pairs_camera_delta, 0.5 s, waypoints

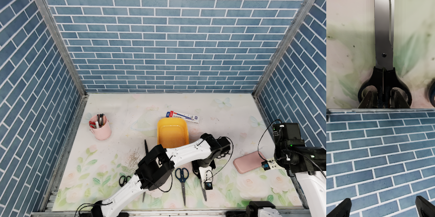R 500 173 649, 76 16 63, -20 -86 46, 81. L 178 298 886, -3 64 77, -100 5 -8, 27. Camera 887, 2 -64 -77

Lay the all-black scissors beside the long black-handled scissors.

R: position x=+0 y=+1 z=+0 rotation rx=+1.2 ry=+0.3 rz=+1.2 grip=+1 | L: position x=+0 y=+0 z=-3 rotation rx=-0.7 ry=+0.1 rz=+0.1 grip=-1
